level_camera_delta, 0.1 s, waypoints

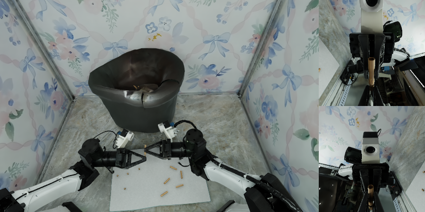R -71 624 324, -100 1 1, 2 95 30, 6. L -91 634 293, 100 1 -1, 0 -95 -30, 6. Camera 876, -3 75 66, 100 4 0

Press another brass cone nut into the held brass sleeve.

R500510476496486498494 L495490525504487497497
